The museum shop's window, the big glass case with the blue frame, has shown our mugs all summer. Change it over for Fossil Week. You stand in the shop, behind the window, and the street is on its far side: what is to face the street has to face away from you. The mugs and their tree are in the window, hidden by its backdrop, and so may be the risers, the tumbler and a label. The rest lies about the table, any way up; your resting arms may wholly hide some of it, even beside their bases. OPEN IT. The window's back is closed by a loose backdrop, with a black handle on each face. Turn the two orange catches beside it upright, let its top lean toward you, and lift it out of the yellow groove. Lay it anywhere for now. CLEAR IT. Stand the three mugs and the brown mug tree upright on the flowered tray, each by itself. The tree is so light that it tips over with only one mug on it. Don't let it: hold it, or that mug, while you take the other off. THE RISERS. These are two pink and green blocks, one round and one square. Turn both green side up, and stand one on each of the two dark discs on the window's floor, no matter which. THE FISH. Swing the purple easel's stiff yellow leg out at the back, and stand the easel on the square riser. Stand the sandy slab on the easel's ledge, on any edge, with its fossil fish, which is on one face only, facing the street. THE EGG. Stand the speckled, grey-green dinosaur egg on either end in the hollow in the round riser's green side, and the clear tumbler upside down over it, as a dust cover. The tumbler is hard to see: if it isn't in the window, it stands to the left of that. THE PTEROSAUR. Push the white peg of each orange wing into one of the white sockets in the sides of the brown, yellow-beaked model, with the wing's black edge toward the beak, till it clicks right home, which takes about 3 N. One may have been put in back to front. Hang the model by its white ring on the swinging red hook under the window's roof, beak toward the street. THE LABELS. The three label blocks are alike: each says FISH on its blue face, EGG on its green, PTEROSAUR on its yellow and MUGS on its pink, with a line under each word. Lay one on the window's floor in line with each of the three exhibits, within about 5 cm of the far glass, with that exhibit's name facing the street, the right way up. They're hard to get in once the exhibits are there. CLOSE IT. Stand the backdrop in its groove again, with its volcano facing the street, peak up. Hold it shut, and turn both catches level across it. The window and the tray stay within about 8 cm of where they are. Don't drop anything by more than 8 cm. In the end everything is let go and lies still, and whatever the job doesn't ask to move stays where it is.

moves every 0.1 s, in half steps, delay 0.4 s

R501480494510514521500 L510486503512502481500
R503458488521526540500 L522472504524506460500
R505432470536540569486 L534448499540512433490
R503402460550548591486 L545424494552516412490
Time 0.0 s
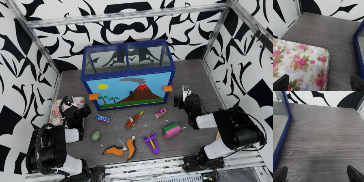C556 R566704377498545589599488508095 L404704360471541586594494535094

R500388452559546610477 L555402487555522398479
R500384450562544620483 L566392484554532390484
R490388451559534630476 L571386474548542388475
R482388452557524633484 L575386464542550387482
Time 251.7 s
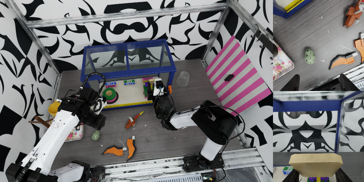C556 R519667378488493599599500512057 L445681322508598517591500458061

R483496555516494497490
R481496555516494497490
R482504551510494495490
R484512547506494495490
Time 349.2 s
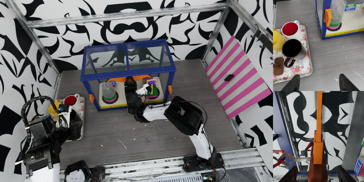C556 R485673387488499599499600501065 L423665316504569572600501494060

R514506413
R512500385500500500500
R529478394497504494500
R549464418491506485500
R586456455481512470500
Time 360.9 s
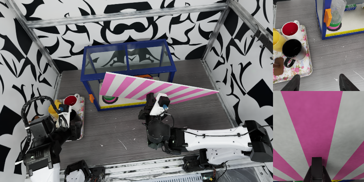C556 R505642335494502600597525505014 L423665316504569572600501494060

R462562543495494490490
R476524566495496506490
R479498580495498516490
R479480578494498520490
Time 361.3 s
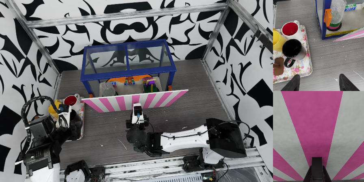C556 R491667337489508599599496512014 L423665316504569572600501494060

R478472566496498522490
R479474536498496518490
R481478516501496516490
R483478507503496514490
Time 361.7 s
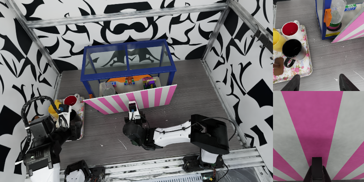C556 R490675349491514599599490510014 L423665316504569572600501494060

R488474505503498516490
R490468505505500516490
R492468505505500516490
R492468505505500516490
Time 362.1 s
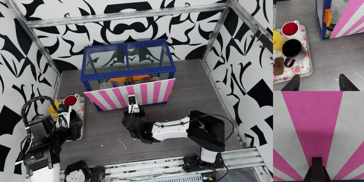C556 R489676353490516598599492512014 L423665316504569572600501494060

R494472503503500514490
R498480504503500510490
R498484502501500508490
R498486500501500506490
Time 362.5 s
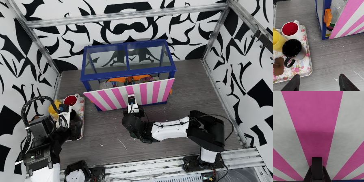C556 R488674353489516598599494513014 L423665316504569572600501494060

R498488500501498506490
R498488500
R498490500
R498492500
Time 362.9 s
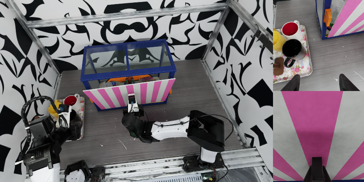C556 R488673354489515598599496512014 L423665316504569572600501494060

R498492498
R498492498
R498494498
hold
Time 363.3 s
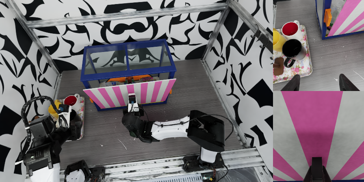C556 R488673354490514598599498511014 L423665316504569572600501494060

R504506498499502494490
R508514499499504492490
R508514501499504492490
R508514501499504492490
R508512501499504492490
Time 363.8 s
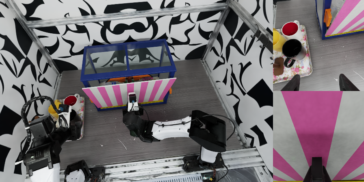C556 R487670354486513598599503514014 L423665316504569572600501494060

R508512501499504492490
R506510501499504494490
R504508500
R502504500
hold
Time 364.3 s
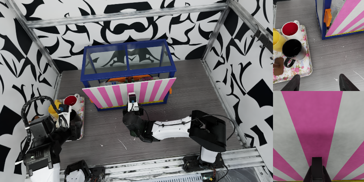C556 R487671354487514598599500514014 L423665316504569572600501494060

hold
hold
hold
R498502504
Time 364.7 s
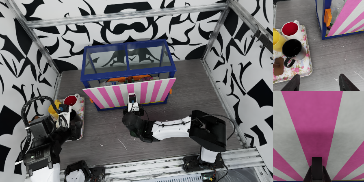C556 R488672354488514598599498512014 L423665316504569572600501494060

R499504508496502500490
R499504508
R499504508
R501506506
R500506504
R500504504
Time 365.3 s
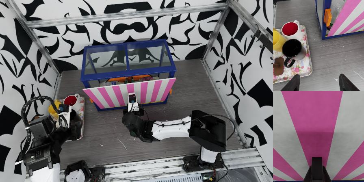C556 R488672354489515598599498512014 L423665316504569572600501494060

R500504504
hold
hold
R496502500
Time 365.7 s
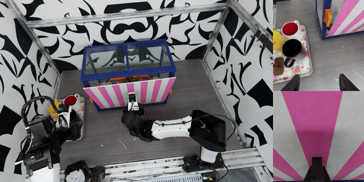C556 R488672354489516598599498511014 L423665316504569572600501494060

R496502500
R496502500
R496502500
hold
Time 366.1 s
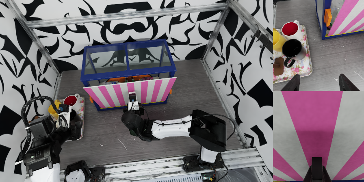C556 R488672355490516598599498511014 L423665316504569572600501494060

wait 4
R494496495
R491494493499496506490
R491494493
R492494495
R494496497
R494494497
R494494497
R494494497
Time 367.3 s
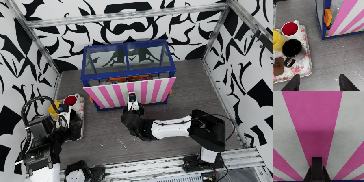C556 R488672355490516598599498511014 L423665316504569572600501494060

R498496498
R502496498
R502496498
R502496498
R502496498
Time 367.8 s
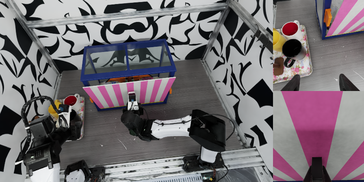C556 R487672355488517598599500512014 L423665316504569572600501494060

R502496498
R502498498
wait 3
R504498500
R504498500
R506498505498500496490
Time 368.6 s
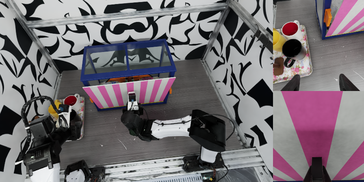C556 R487672355488516598599501512014 L423665316504569572600501494060

R505496508
R509498515
R510498519496498496490
R506498521494498497490
R504498526492500497490
R500496526490500497490
R500498528490500499490
R500512524490498497490
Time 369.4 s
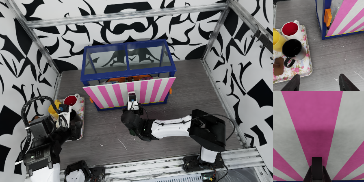C556 R488672356488517598599499512014 L423665316504569572600501494060

R500522518490498497490
R499528514490498497490
R499530512492498497490
R499530512492498497490
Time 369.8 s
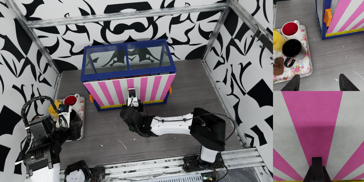C556 R488671359490519598599500511014 L423665316504569572600501494060

R497530510494498495490
R497530510494498495490
R497528508494498495490
R499524508494498495490
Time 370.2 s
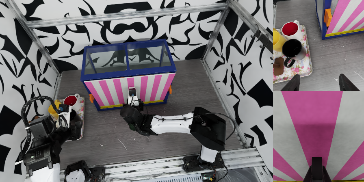C556 R488672360489521597599501511014 L423665316504569572600501494060

R499522508494498495490
R499522508494498495490
R499520506
R500516504
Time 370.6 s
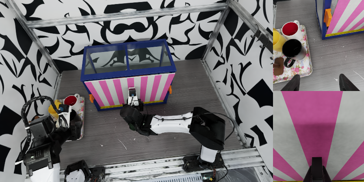C556 R488673360489521597599501511014 L423665316504569572600501494060

R500508502
hold
hold
hold
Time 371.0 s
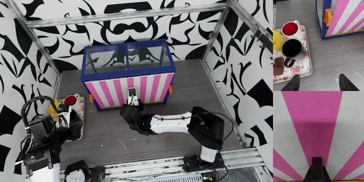C556 R487675360488524596599499512014 L423665316504569572600501494060

hold
hold
R502498502
R502498504502502502490
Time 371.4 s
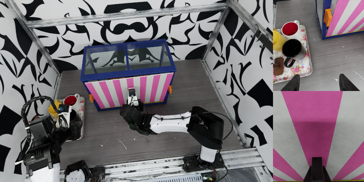C556 R487676361488524596599499512014 L423665316504569572600501494060

hold
hold
hold
R502498502
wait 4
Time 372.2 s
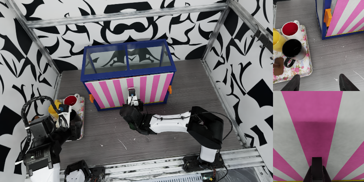C556 R487676361488524596599500512014 L423665316504569572600501494060

hold
hold
hold
hold
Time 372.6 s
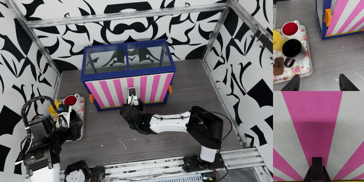C556 R487676361489524596599500512014 L423665316504569572600501494060

hold
R500506498
R500512496496498498490
R500522496
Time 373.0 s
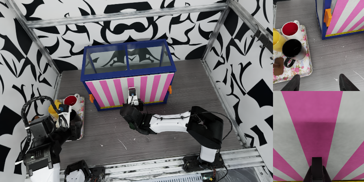C556 R487675361489523597599501511014 L423665316504569572600501494060

R500532498496498496490
R501540494494498495490
R499542490494496495490
R501534490
R501534490
R503532492496498496490
R503530492496498496490
R503526492494498495490
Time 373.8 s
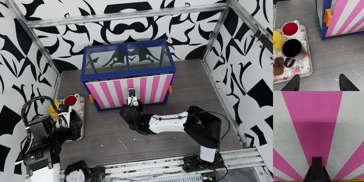C556 R487678361489524597599500511014 L423665316504569572600501494060

R505522494494498495490
R505522494494498495490
R505522492494498495490
R503522492494498495490
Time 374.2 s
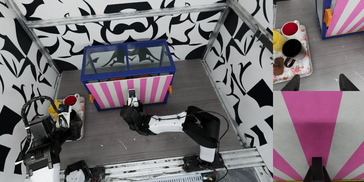C556 R487679361489524597599500511014 L423665316504569572600501494060

R505522494494498495490
R505522494494498495490
R505520494494498495490
R503520494496498496490
R502516496496500496490
R502514496
R502514496
R502514496
